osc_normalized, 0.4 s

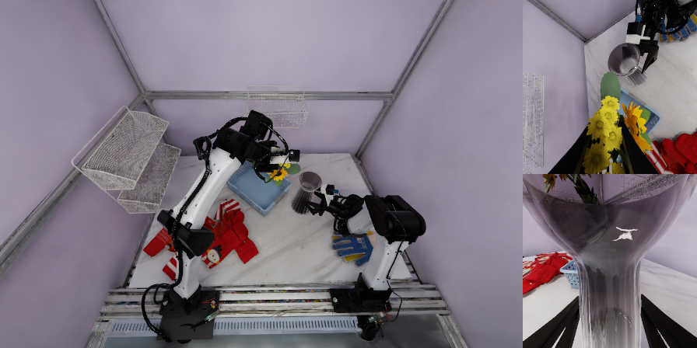R 378 -161 114, 53 85 -1, 85 -53 -1, 73. L 381 -14 327, 35 -59 -73, -85 13 -51, 29. Camera -55 56 795, 63 -1 -77, -1 -100 1

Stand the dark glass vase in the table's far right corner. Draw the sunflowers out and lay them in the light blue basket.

[0.000, 0.000, 0.000, 0.000, 0.000, 0.000, 0.29, 0.061, 0.080, -0.470, 0.546, -0.020, -0.046, 1.00]
